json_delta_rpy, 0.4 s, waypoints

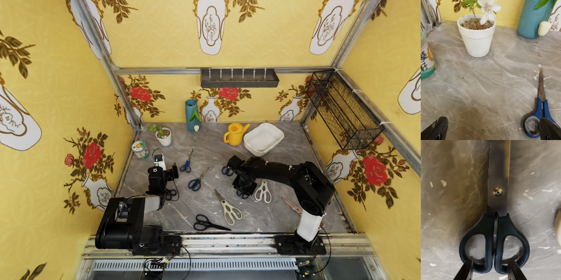R 236 -87 29, -1 0 -100, -54 -84 1, 32. L 352 310 97, 92 5 -39, 7 -100 5, 87. Camera -126 69 888, 63 1 -77, 0 -100 -1

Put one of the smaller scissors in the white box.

{"right": {"position": {"x": -1.3, "y": -3.4, "z": -17.7}, "rotation": {"roll": -0.2, "pitch": -0.2, "yaw": 0.8}, "grip": 0.36}, "left": {"position": {"x": 0.0, "y": 0.0, "z": 0.1}}}
